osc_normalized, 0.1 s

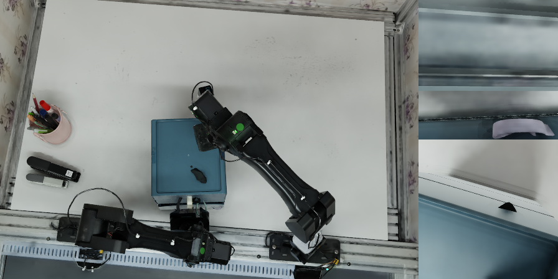R 252 -9 235, 20 25 -95, 37 -91 -16, 3. L 76 31 36, 60 10 -79, -13 99 3, 57. Camera -83 -37 1455, 26 2 -97, 8 -100 0

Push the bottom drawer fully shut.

[0.000, -0.001, -0.006, -0.003, -0.002, -0.001, 0.93, 0.017, 0.001, 0.000, -0.004, 0.001, 0.001, -0.25]
